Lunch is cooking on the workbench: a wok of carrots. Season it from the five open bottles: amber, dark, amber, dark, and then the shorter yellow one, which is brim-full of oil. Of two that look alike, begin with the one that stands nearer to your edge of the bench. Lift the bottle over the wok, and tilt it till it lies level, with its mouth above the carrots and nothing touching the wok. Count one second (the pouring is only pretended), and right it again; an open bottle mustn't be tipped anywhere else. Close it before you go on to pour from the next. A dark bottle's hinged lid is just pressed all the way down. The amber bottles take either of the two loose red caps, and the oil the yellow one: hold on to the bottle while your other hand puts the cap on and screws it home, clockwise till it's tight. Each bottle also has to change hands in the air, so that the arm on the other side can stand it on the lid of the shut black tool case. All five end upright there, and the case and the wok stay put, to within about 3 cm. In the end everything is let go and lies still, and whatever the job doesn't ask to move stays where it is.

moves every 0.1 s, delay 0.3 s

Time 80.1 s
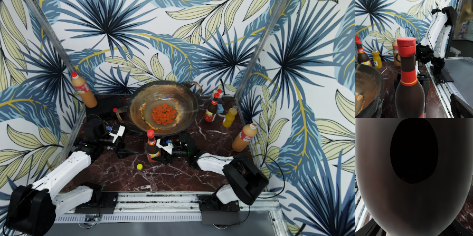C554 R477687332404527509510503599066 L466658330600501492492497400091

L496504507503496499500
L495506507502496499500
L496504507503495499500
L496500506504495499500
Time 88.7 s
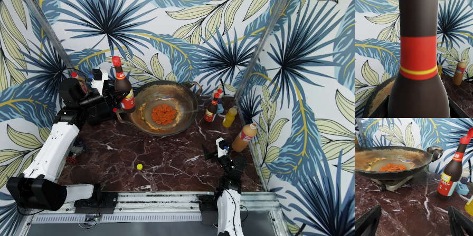C554 R551681347458509590590494543092 L451617377582501557557499418067

R525510501494514506500 L475498542500485499490
R528508500495515505500 L474498542500485499490
R532506501497517505500 L471496546502485499490
R526506500497514505500 L475495539502487499490
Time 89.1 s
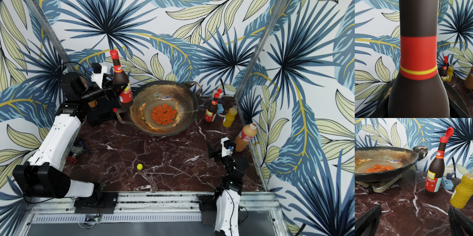C554 R558680348470508595595495530092 L445618389576503565565497424067

R526505500497514505500 L472498539503486499490
R529506500497515504500 L471499539503485499490
R534505500498517504500 L468497542505485500490
R527505500498514504500 L472494535506487500490
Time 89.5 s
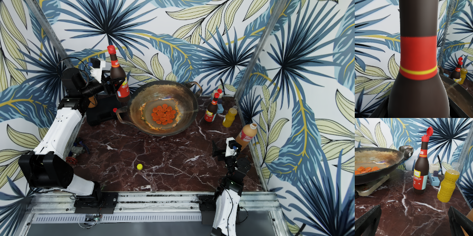C554 R566680349484507598598495517092 L439620399569505573573496431067

R527504499499514504500 L470496535506486500490
R529503497499515504500 L469497534507485500490
R533504497499517504500 L468497536508485500490
R528505497499514504500 L471494532508487500490
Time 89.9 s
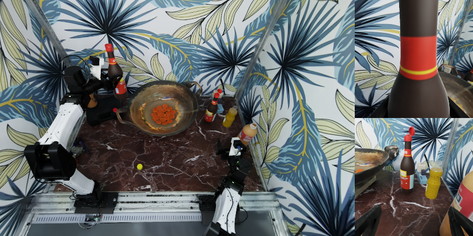C554 R574679349497506600600496503092 L432625409561507579579495439067

R524505497499513504500 L471494528508487500490
R522505496499512504500 L474492523508488500490
R520505496499511504500 L477489520509489500490
R518507496498510504500 L480487518509491500490
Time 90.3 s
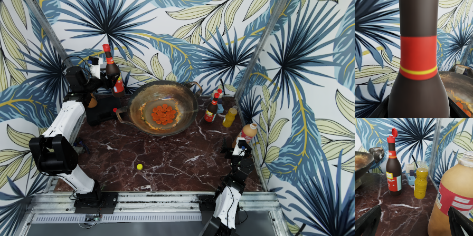C554 R582679349510505599599496490092 L426630418553509584585495447067

R516508496498508504500 L481487517509492500490
R513508496498507504500 L482487515509492500490
R512507496498506504500 L483486514509492500490
R511508497498506504500 L484484513509492500490
